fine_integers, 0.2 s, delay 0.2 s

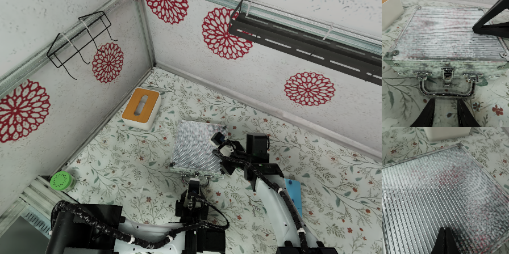R 437 56 76, 11 77 -63, 99 -12 3, 0. L 285 64 54, 81 34 -47, 39 -92 -1, 30. Camera 154 -3 764, 42 24 -87, 49 -87 -1
43729,5593,7623,-18023,-16163,-8930,0,28548,6356,5445,-24808,-4884,-14793,2973

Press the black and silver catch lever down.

43540,5295,6151,-18267,-16059,-8275,0,29457,6586,4673,-25784,-4949,-13508,1454
